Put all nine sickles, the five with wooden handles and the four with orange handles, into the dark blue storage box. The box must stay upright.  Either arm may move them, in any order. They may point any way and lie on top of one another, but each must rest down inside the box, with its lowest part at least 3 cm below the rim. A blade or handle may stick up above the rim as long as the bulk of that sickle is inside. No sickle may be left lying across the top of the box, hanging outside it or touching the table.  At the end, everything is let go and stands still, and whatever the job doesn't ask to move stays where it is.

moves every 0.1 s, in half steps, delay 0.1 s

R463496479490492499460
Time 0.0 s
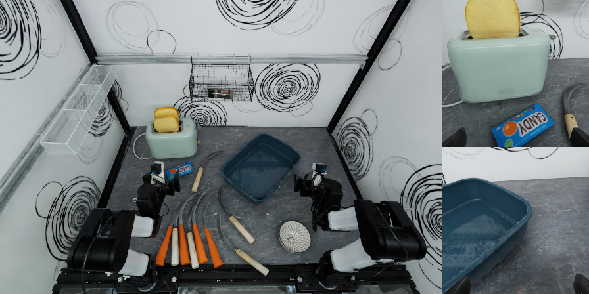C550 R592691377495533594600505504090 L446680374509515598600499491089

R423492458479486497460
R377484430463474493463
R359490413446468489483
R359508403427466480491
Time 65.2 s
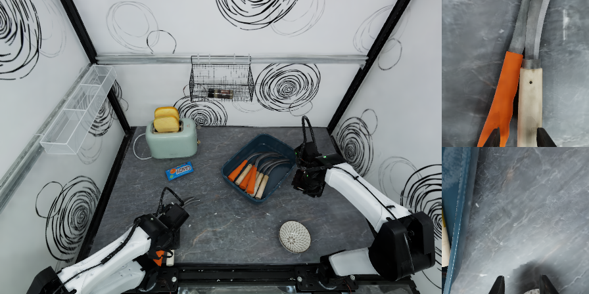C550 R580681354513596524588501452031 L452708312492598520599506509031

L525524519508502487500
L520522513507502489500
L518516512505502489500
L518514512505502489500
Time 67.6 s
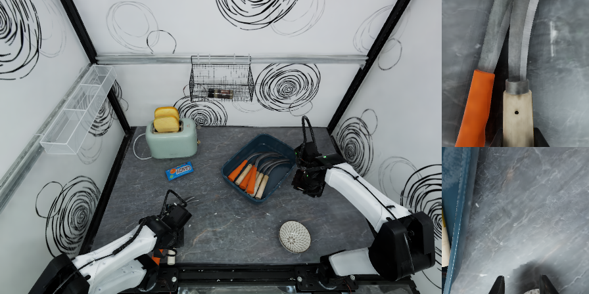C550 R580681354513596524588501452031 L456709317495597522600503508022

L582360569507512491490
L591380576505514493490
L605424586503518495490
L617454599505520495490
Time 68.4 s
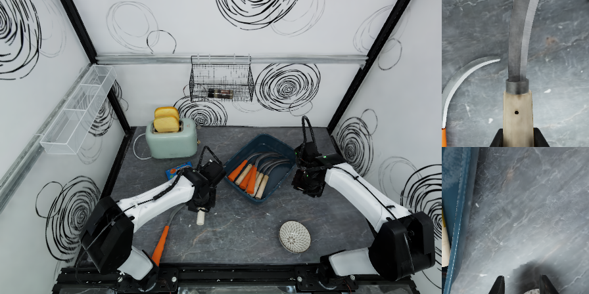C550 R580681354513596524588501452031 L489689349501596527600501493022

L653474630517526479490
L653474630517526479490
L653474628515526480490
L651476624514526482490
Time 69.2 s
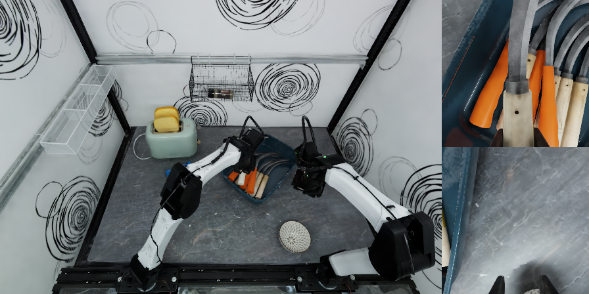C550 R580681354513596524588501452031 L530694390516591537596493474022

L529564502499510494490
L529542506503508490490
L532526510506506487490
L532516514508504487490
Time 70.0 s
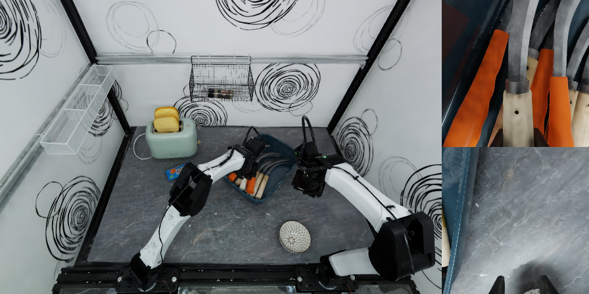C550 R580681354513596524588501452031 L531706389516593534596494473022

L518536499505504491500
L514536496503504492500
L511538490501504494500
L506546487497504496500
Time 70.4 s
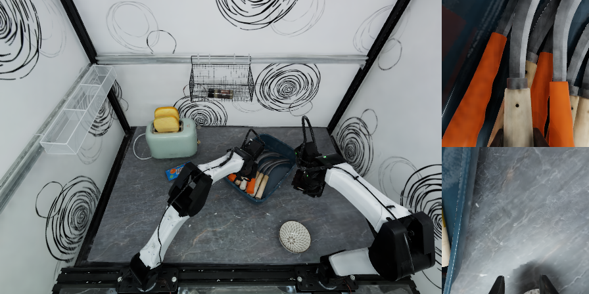C550 R580681354513596524588501452031 L531708390518591538596492472022

L506546487496504499500
L506546485494504499500
L504546483492504501500
L503546481492504501500
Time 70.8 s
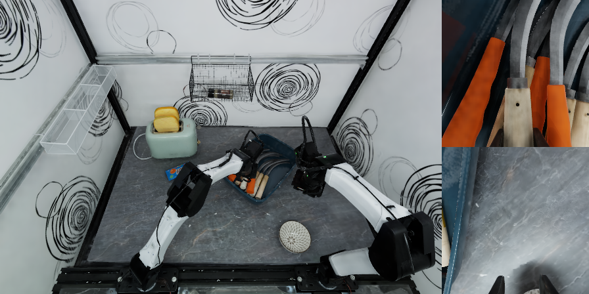C550 R580681354513596524588501452031 L532708391520589540596491472022

L501546480490506503500
L501546480490506503500
L501546480490504503500
L501546480490504503500
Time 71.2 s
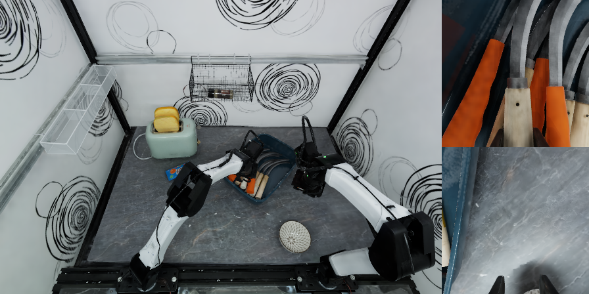C550 R580681354513596524588501452031 L532708391521589540596491472022

L504526483490504503514
L506506487490504503509
L506474487490504503505
L509442489492504501500
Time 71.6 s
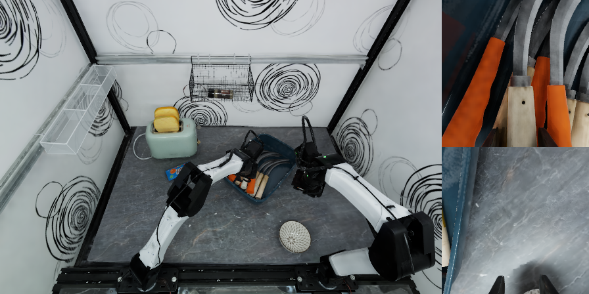C550 R580681354513596524588501452031 L531708390518591538596492472031

L488394473494504499500
L468360458
L425372424498502498500
L396384404
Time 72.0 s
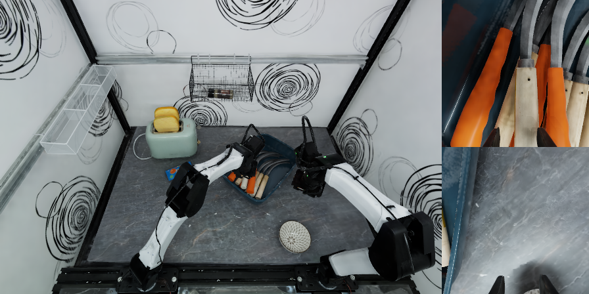C550 R580681354513596524588501452031 L528699386515593534596495473031

L376424390503500495500
L375454402505498493500
L381472414507496493500
L385474417509496493500
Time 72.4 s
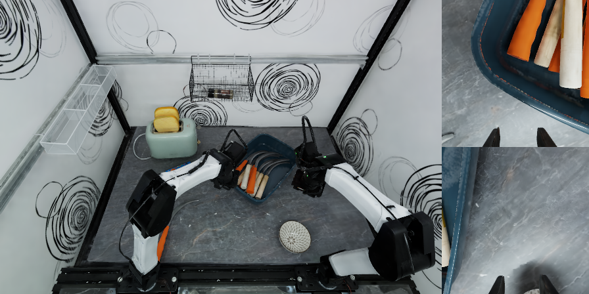C550 R580681354513596524588501452031 L501691363509595530597498475031

L387472417511498492500
L385470417511498492500
L381474416511498492500
L379480412507498495500
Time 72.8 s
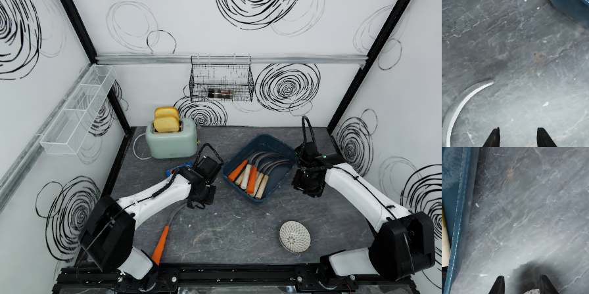C550 R580681354513596524588501452031 L482690348508595531597499478031

L375488402504500497500
L376494396500500500500
L380522396
L386550395496506501500
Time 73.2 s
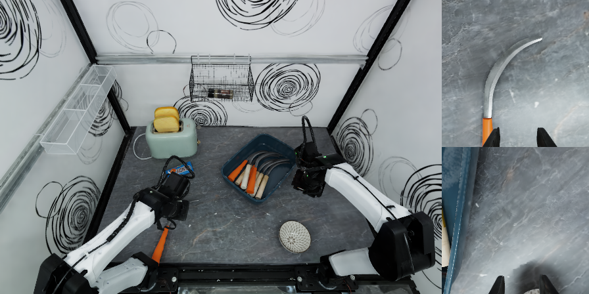C550 R580681354513596524588501452031 L459689333506594535599500484031

L429580425494510501500
L474592455496514499500
L509580491499518496500
L518560514509514493500
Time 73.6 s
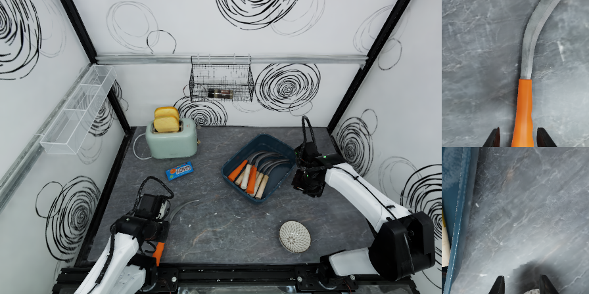C550 R580681354513596524588501452031 L445703319501596529599503486031

L519534532515508492500
L519524534517506490500
L519516532517504490500
L516512530515504490500
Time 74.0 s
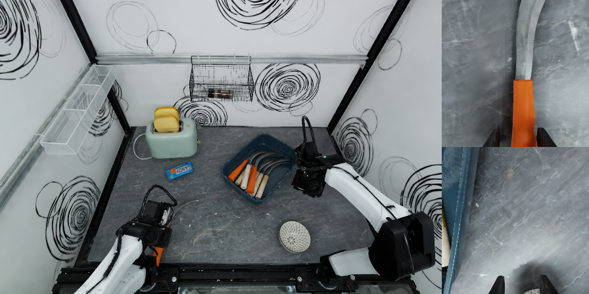C550 R580681354513596524588501452031 L445712318502596528598503482031

L516506528513504492500
L516506526513504492500
L515506522511504492500
L513506518511502492500
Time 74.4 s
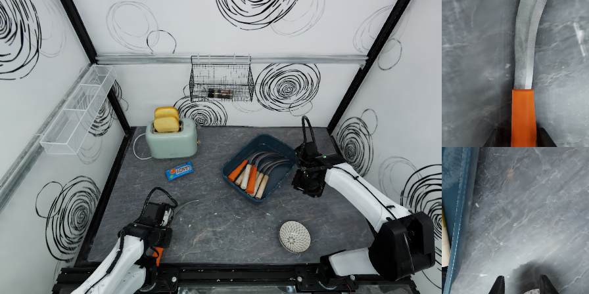C550 R580681354513596524588501452031 L445714319502595530598503482031

L512508510509504493500
L510510503505504493500
L510510499503504494500
L510510497501502494500
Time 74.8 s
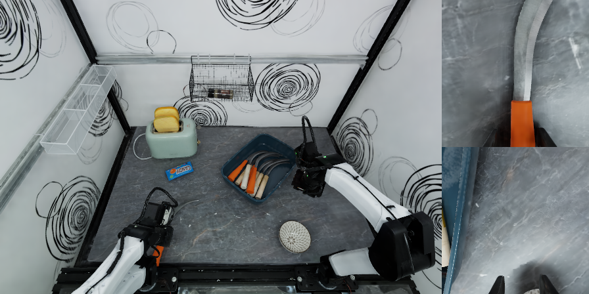C550 R580681354513596524588501452031 L446714321503594534598503482031

L507510495
L507510493
L507510493
L507510493
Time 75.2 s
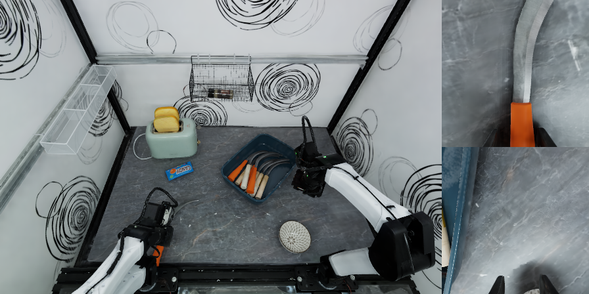C550 R580681354513596524588501452031 L446714322504594535598503482031

L507510493
L507510493
L507510495497502494490
L507510495497502494490
L506510497497502496473
L504510497498502498478
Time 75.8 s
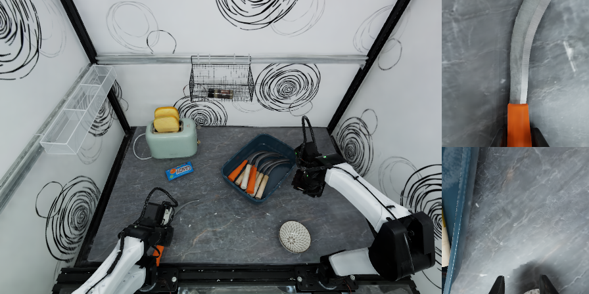C550 R580681354513596524588501452031 L447714322505594534598501481022

L513476506498502498479
L522444515498502498479
L543392536501502496479
L561352558507502493490
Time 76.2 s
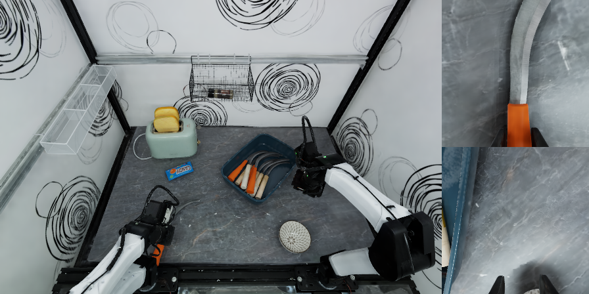C550 R580681354513596524588501452031 L448711322505595532598501480021

L585354585511500490490
L596376594509496491490
L612426606505496491490
L622454618509496489490
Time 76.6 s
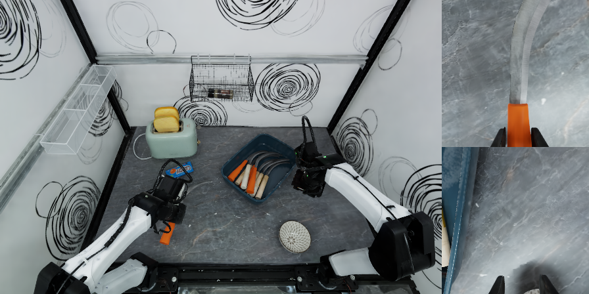C550 R580681354513596524588501452031 L464690337508594532597501475021

L631468631514496486490
L641468644522498483490
L649464653525498478490
L651464653525500478490
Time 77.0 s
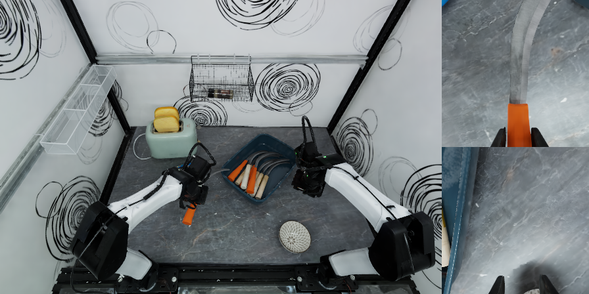C550 R580681354513596524588501452031 L483691355509594532597500474021

L650464651523500479490
L652464648521502479490
L649466645520502481490
L649468641518502481490
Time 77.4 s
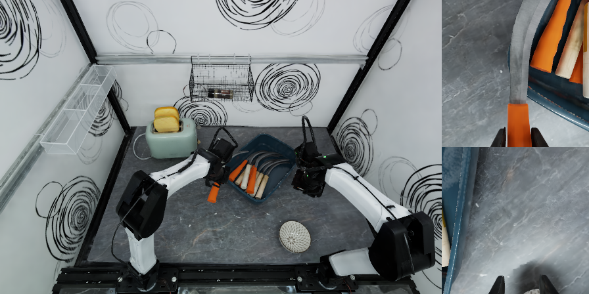C550 R580681354513596524588501452031 L506690379515591538596496473021

L642486632514502486490
L636506622510502488490
L596542581507502491490
L556570543
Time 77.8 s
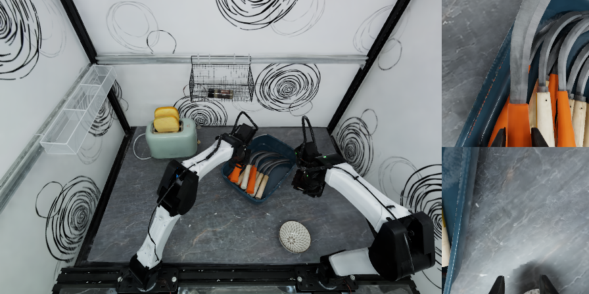C550 R580681354513596524588501452031 L527693401521587545595492471021

L521564509
L520542513505500493490
L520528515507500491490
L516532510503500494490
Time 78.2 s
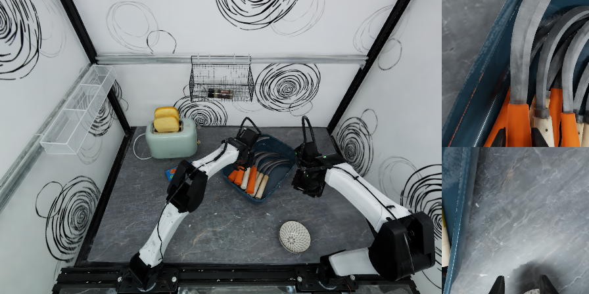C550 R580681354513596524588501452031 L528701401520588543595493471021

L513536506
L515532506
L515524508505500493490
L513530506505500493490
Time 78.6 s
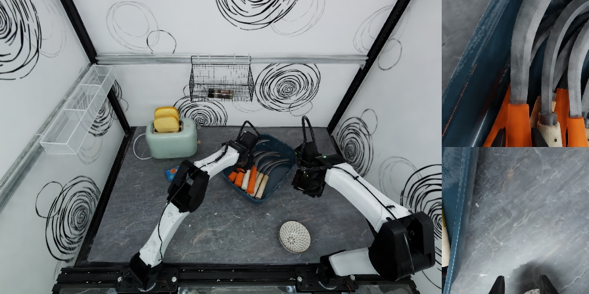C550 R580681354513596524588501452031 L528705400520588542595493470021

L508534503505500493490
L506534499503500495490
L501532494
L498534488
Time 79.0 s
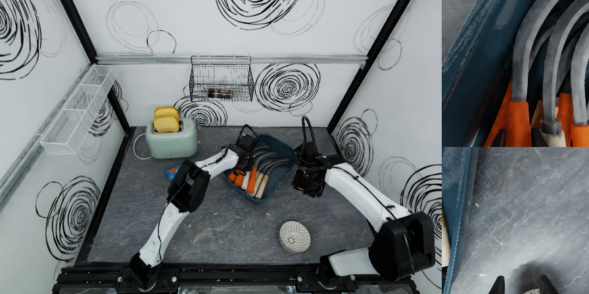C550 R580681354513596524588501452031 L529709401521587545595492470021

L498528488
L498526488
L498526488
L498526488
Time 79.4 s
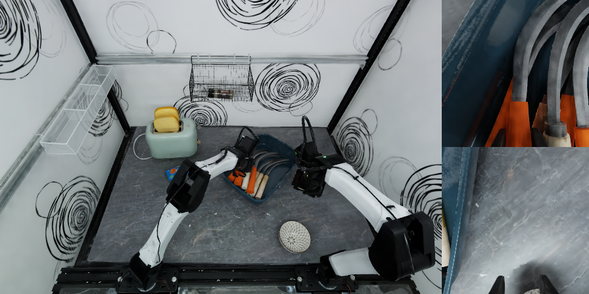C550 R580681354513596524588501452031 L529709401522586546595491470021

L498526488
L496526488
L496526488
L498526488
L498516488494500501514
L498506488494500501511
L498484488494500501509
L500464486
L500418488
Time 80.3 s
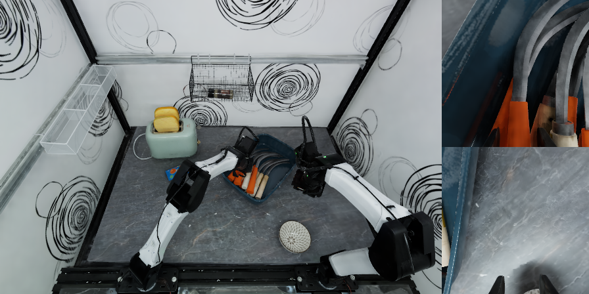C550 R580681354513596524588501452031 L529709401522586546595492471031

L503376494
L508336499503502494500
L507320495505502491500
L483336462503502494540
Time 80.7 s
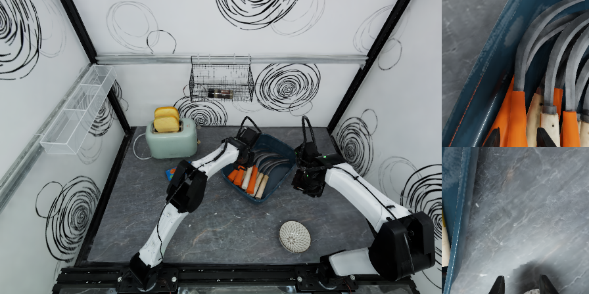C550 R580681354513596524588501452031 L528694401520588544595493471031

L461352435501502496540
L446384417499502496539
L448404418503500494519
L463430437505500491510
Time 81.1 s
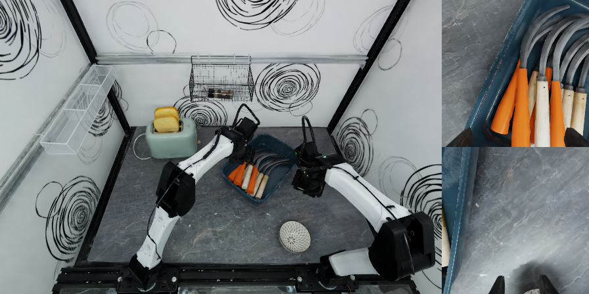C550 R580681354513596524588501452031 L519678390518589542596494471088

L478448455507500491500
L499456480509502489500
L509460495510502488500
L517458504512502486500
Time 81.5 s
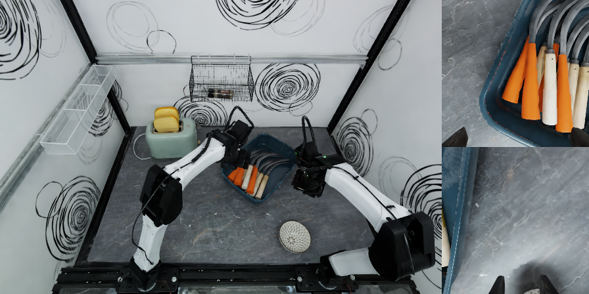C550 R580681354513596524588501452031 L514677384517590540596495471088

L517458506512502486500
L517456506512502486500
L519452505512502486500
L517452506512502486500
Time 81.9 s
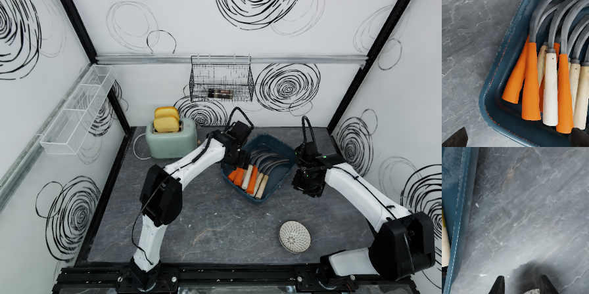C550 R580681354513596524588501452031 L514677384517590540596495471088

L517452504512502486500
L517452504512502486500
L517452504512502486500
L517452504512502488500
L517454504512502488500
L515458504510502488500
L513468504509500491500
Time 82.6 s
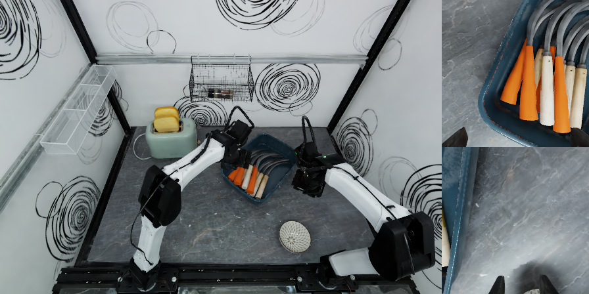C550 R580681354513596524588501452031 L515675384518589542595494471088

L511474505507500491500
L511474505507500491500
L511474505507500491500
L510474503505500493500
L508474503505500493500
L508476503505500493500
L508476503505500493500
L508476503505500493500
L508476503505502493500
L508476503505502493500
L508478503505502493500
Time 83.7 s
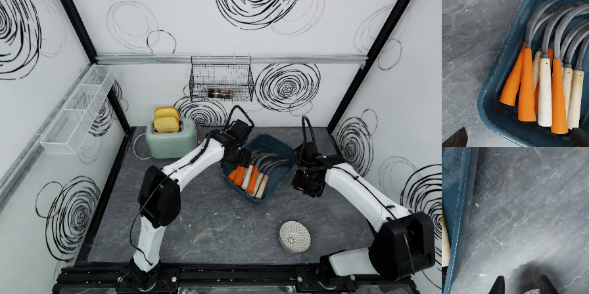C550 R580681354513596524588501452031 L516674384519588543596493471088

L508480503505502493500
L508484501503502495500
L508486501
L506488499
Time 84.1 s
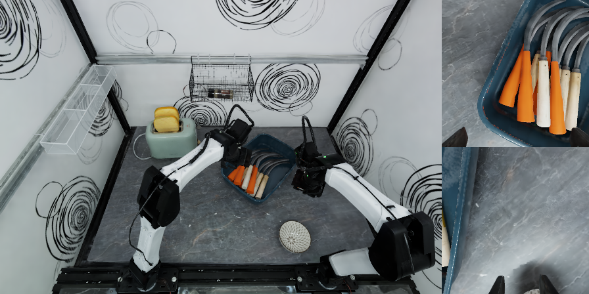C550 R580681354513596524588501452031 L516673384520588544595493471088

L506488501
L506488499
L506488499
L506488501
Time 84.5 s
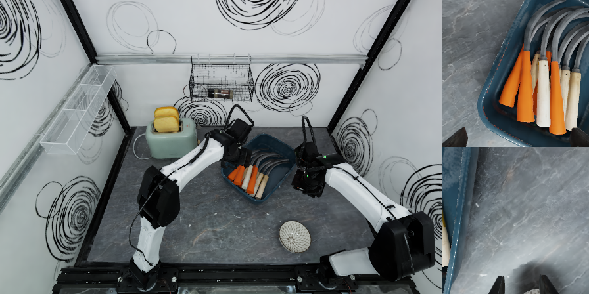C550 R580681354513596524588501452031 L516673384520588544595493471088

L506488501
L506488499
L506488499
L506488499
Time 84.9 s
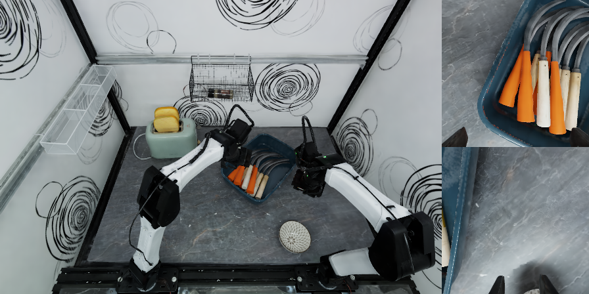C550 R580681354513596524588501452031 L516673384520588544595493471088

L506488499
L506488501
L506488501
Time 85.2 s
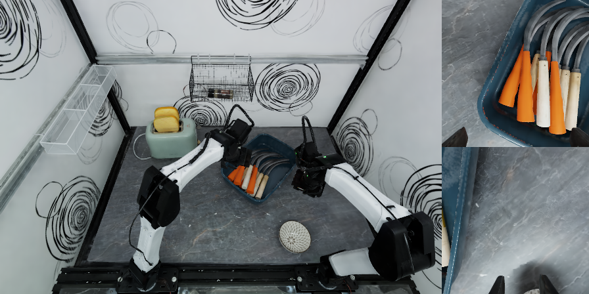C550 R580681354513596524588501452031 L516673384520588544595492471088

done
